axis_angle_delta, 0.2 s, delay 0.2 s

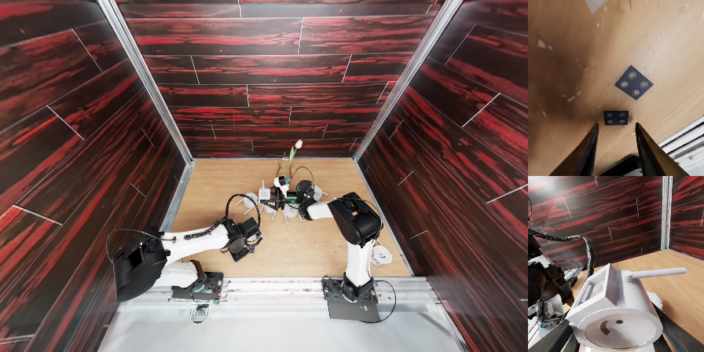R 330 45 160, 0 100 -1, 96 -1 -27, 72. L 121 153 25, 0 0 -100, -80 -60 0, 48. Camera -58 26 795, 63 4 -78, 5 -100 -1

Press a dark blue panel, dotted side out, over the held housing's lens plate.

right position: 0.0 0.0 0.0; rotation: 0.45 -0.81 -0.37 0.1; gripper: 3.1
left position: 0.1 0.0 -1.2; rotation: -0.03 -0.50 0.87 0.5; gripper: 4.9
